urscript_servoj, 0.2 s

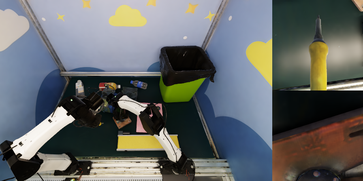R joints 49 136 116 -70 0 34, 304 36 33, -2 -1 -100, 24 -97 0, 39. L joints -39 76 80 -86 -3 -29, 184 168 212, 14 -3 -99, -18 -98 0, 14. Camera -121 -53 879, 64 -2 -77, -1 -100 1
servoj([0.8491, 2.3735, 2.0169, -1.2255, -0.0083, 0.5971]) # right
rq_move(154) # right
servoj([-0.6851, 1.3245, 1.3935, -1.5020, -0.0577, -0.4983]) # left
rq_move(219) # left

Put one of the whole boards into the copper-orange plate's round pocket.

servoj([0.8490, 2.3742, 2.0178, -1.2247, -0.0083, 0.5971]) # right
rq_move(181) # right
rq_move(254) # left
